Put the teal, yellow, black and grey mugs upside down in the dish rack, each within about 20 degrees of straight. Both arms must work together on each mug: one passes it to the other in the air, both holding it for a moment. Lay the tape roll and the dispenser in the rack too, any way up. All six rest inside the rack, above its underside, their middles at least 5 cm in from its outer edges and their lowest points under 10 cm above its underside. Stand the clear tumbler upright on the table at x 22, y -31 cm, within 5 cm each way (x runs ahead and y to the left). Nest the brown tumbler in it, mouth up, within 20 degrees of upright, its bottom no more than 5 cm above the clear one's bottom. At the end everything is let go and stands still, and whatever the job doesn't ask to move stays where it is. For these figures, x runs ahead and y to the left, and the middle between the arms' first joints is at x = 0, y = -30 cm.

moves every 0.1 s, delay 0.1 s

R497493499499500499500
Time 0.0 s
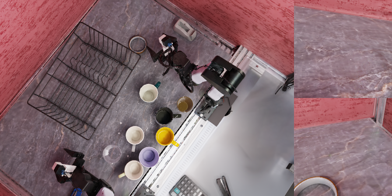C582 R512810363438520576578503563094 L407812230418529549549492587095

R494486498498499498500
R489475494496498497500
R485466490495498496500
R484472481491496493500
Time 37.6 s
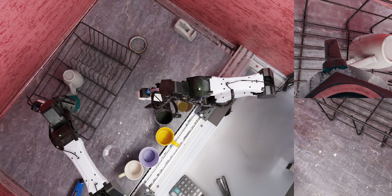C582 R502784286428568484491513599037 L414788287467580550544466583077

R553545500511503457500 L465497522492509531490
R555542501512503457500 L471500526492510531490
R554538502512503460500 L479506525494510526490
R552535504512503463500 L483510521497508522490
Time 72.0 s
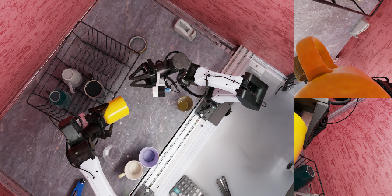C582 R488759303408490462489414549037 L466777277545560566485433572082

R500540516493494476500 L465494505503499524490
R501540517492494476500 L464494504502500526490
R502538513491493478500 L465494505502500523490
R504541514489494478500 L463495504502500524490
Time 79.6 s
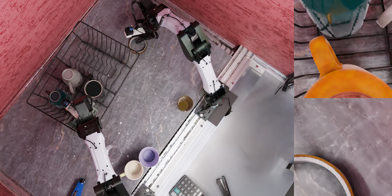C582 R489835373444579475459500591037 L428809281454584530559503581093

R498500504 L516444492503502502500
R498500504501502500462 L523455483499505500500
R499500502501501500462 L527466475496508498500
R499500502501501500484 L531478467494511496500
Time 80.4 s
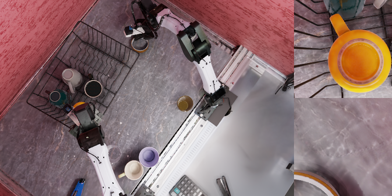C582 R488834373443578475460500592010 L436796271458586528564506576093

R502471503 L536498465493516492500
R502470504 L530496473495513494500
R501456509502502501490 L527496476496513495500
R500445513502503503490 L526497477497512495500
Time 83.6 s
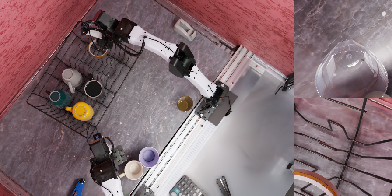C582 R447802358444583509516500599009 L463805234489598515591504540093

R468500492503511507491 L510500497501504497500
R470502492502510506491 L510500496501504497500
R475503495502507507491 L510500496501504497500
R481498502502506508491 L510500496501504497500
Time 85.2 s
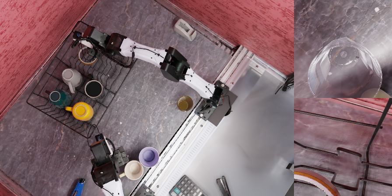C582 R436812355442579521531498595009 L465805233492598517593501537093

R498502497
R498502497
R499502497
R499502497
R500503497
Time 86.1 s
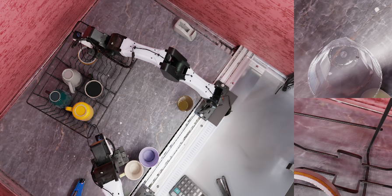C582 R435812355441578521531498595010 L465805233492598517593501537093

R501502498500499499512 L497532507
R501498501 L495535512
R504488501 L493530515503500502500
R508478500 L493524515503500502500
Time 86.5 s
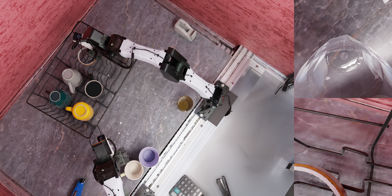C582 R435813354441579520530499595022 L465815231493599514593501537093

R513465498 L494515515504500502500
R518451496 L495510513503500502500
R521440495 L496508510
R529438503500500501500 L497506508
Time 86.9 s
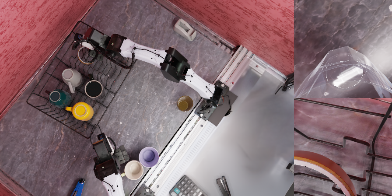C582 R438813352445582518530499595022 L464820234492598516593501537093

R535439511500500503500 L498505506
R542446515500500502500 L499504505
R535457515 L499503504
R535468514500500501500 L499503503
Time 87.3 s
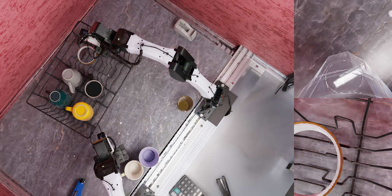C582 R448804354448584517531500595022 L464821235492598517593501537093

R536475511499499501500 L499501502
R543477510498499500500
R532471508
R532467511501499504500 L499500500500499500460
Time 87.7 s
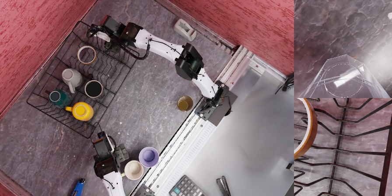C582 R460805358453587514532503595022 L464821235492598517593501537093

R534469510501499504500 L499500499500499500460
R542475510499499502500 L499500499500499500460
R532475509500499503500 L499500499500499500460
R533476509501500503540 L499500499500499500460
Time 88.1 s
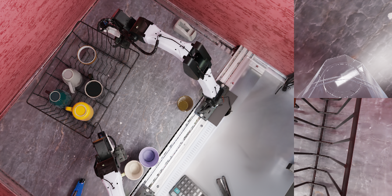C582 R471803361455589512534505594022 L464822235492598517593501537079

R535478507501500503540
R542480507500500503540
R531477507501499504523
R532478509502500504513 L500493500
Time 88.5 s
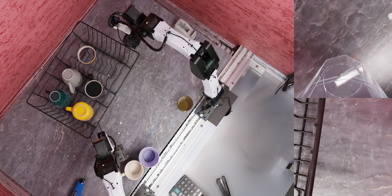C582 R483804364458590510536506593076 L464822235492598517593501537079

R534481507502500504500 L500485500
R541484506501500504500 L500478500
R530481507502500505500 L500478501
R530480509503501505500 L503476511502503501490
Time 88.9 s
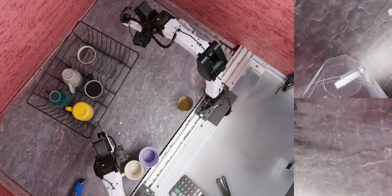C582 R495804367459591509539508592083 L464820235493599515593501537079

R531483508503500505500 L508475518503506501490
R538487507503501504500 L512473525503508501490
R530484508504501505500 L510479521502507501490
R529484508505501505500 L513485521501507500490
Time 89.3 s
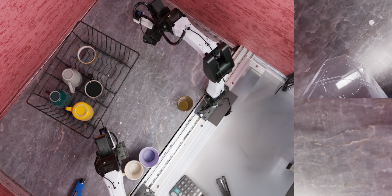C582 R507805369460591509543509590083 L466814240492598518595501532079

R530485508505501506500 L516488522500507500490
R537488509505501505500 L520486529501509500490
R529486509505501505500 L515486524502507501490
R528486509506501505500 L515487523502506501490
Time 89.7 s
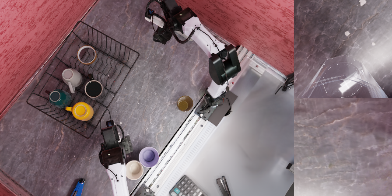C582 R518807371461591511547510588083 L472812247494598518597501523079

R529487508507501505500 L518488523501507501490
R536490507507502505500 L522488529501509500490
R529487508507502505500 L517489523501507500490
R528487509508501504500 L517491522501506500490
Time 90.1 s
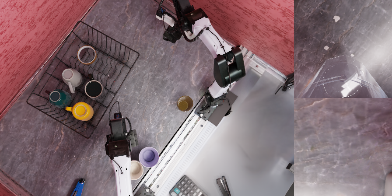C582 R530808373461591514551509586083 L478811254496598518599502515079

R529489509508501504500 L519492523501507500490
R536492508508502504500 L524493528501509500490
R529490507508502504500 L518493523501507500490
R528490507509502503500 L518496522501507500490
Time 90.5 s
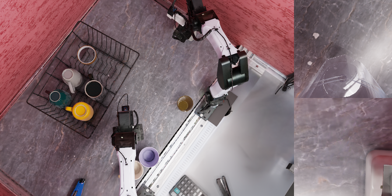C582 R541810375461590518555507583083 L484811261497598518600502507079

R527490507510502503500 L517498521501507500490
R528491507510502503500 L519500522501508500490
R528491508509502502500 L518499521502508500490
R517488507509500503500 L513496517503506499490
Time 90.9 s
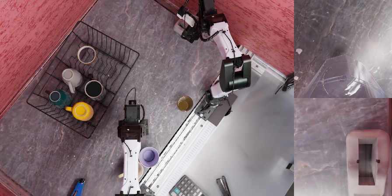C582 R551812376462590523560504580083 L490813266498599516600502501079

R508492507508499503500 L508499514503504499490
R503495507507499503500 L505502512504504499490
R501497507507499502500 L505505511503504499490
R501497508506500502500 L505506509503504499490
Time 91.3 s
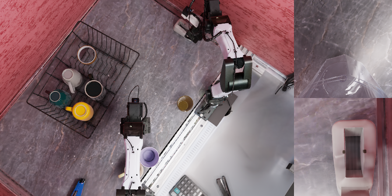C582 R555813377462589526560502580083 L491815268499599517600502499079

R502497508506500502500 L505508506502504499490
R502497509505500502500 L505509504501504499490
R503499508505500502500 L506508505501503499490
R503501508504500502500 L506508505502503499490
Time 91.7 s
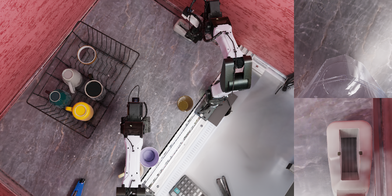C582 R555815378462588528561500579083 L491818269499598517600502499079

R502500506503500502500 L506505505502503499490
R501498506503500502500 L505503504501503499490
R500495505503500502500 L504499505502503499490
R500495504503500502500 L504499504501503499490
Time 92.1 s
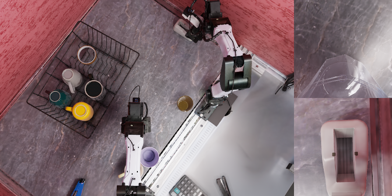C582 R556816379462588529561500579083 L492820269499598518600502498079

R500495503503500502500 L504498504501503499490
R500495502 L504498503501503499490
R500495502 L504498503
R499494502 L504498503
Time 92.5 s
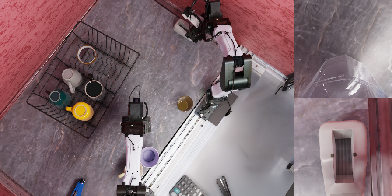C582 R556817380462587530561500579083 L492820270499598518600502497079

R499494501 L502498503
R499495501 L501498503
R500495501 L500498503
R500496501 L500498502
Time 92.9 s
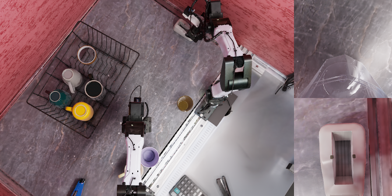C582 R556816380461587531561499579083 L493820270499598518600502495079

R500498500 L500498502
L500498502
L500498502
hold
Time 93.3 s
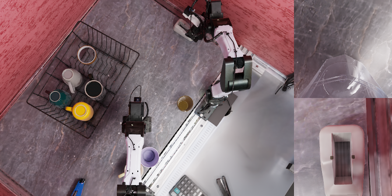C582 R556815380461586532561499579083 L493820270499598518600501495079

hold
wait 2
R494511504500497499500 L500502499
R488522508500495499500 L500503499
R484535512499496499500 L500503499500500500516
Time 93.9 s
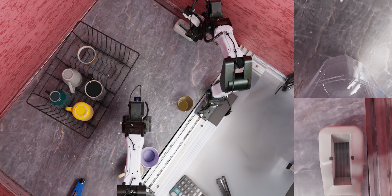C582 R555815381461586533561498579083 L493819271499598519600501495079

R480545513498497499500 L500503499500500500516
R485536510 L500504498499500500515
R489526511 L499504497
R492520513 L500504496
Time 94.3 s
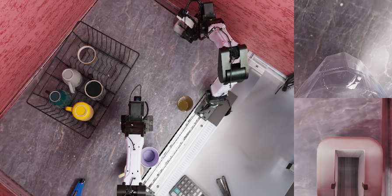C582 R550826383459587529557499582083 L493819271499598520600501495094

R493520511 L500499495
R494521507 L499495495
R496517503498502499500 L499489494
R498513502498502499500 L499483494
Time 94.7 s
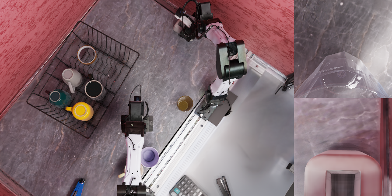C582 R548829386458585531557498582083 L493819271499598520600501495094

R499511500498502499500 L500476495
R500511499497502498500 L500473495
R500511498496502498460 L499468493
R500511498496502498460 L499465491
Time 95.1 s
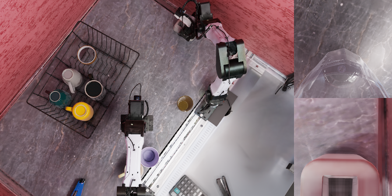C582 R548829387458585532557497582075 L493815271499598519600501495094

R500509498497502499460 L502465490501502500500
R501508499498501498460 L504467490503504500500
R501508498498501498460 L506472490504507500500
R501508498498501498460 L508476492505509500500
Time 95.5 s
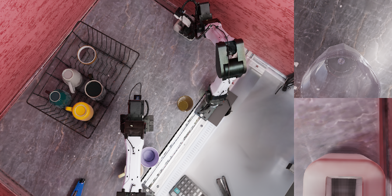C582 R548830387459585532558498582054 L493807271500598520600501494094

R500493497 L509478494506510499500
R499478497498499499490 L509480495506510499500
R499476497 L507484495505508499500
R488467494499495500490 L506486495505507499500
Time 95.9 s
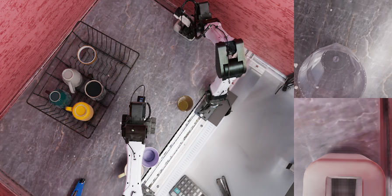C582 R548830386460587530558499581054 L496803270502597525599501486094

R477458493501492501490 L506487495504507499500
R468449492503489502490 L507487495505507499500
R474451496505491503490 L506489496504506500500
R474451495506491504490 L506489496505506500500
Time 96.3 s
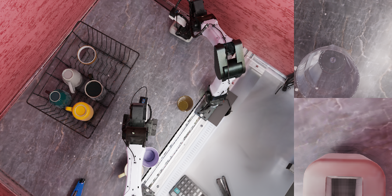C582 R541825382460589522552502585054 L497800270505596527598501480094

R472454491505490504490 L506489496505506499500
R465452488504488504490 L506488496505506499500
R470454491505490504490 L505489497505505499500
R470453491506490505490 L505489497505505499500
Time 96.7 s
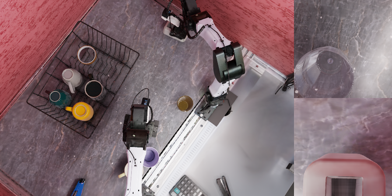C582 R533818379458589518544503590054 L499798269506595530597501476094

R470453488505490505490 L505490497505505499500
R465451485505488505490 L506490497505505500500
R471454488506490506490 L505491497504505500500
R471455487505491506490 L504493497503504500500
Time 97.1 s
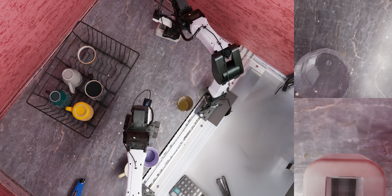C582 R523811375456589514534502594054 L500796269508594532596501472094

R471457484504490506490 L502494498503502499500
R464452482505489506490 L501495498503502499500
R470457486505491507490 L501495498
R471461484504491506490 L500495497
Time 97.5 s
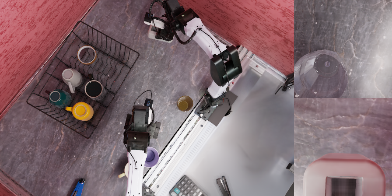C582 R514804370454588510524501597054 L501796269509594532595501470094

R471463482502491505490 L500494498
R465460479503490506490 L500496499
R470465484503491506490
R472471483502492505490
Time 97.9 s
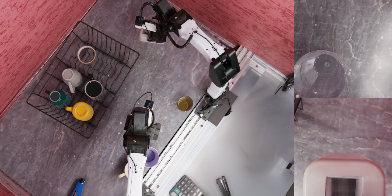C582 R504797364451587507514499599054 L501794268510593535595502469094

R470473482501491504490
R464471479501490504490
R470472482502491505490
R471474482502491505490
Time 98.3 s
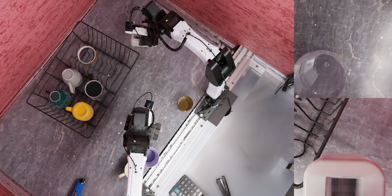C582 R494794358450587502504500600054 L501795268510593535595502469094

R471476481502491504490
R464475478502489505490
R469477481502491505490
R471480481502491505490
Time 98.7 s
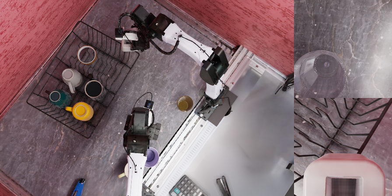C582 R485792351450587497493499600054 L501795268510593535595502469094

R470483481502491504490
R464485478502489504490
R470485481502490505490
R472490482502490504490
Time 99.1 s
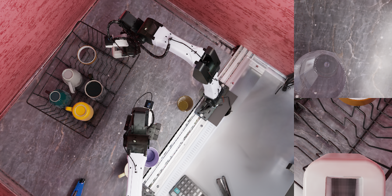C582 R475793344451587492483500599054 L501795268510593535595502469094

R472493482502490504490
R466495481502488505490
R472493482502489505490
R474497483502489505490
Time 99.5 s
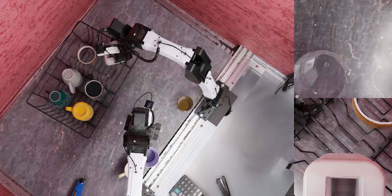C582 R466797338454588487474501597054 L501795268510593535595502469094

R475499485502489505490
R474500485502489505490
R474500485502489505490
R480498489502491506490
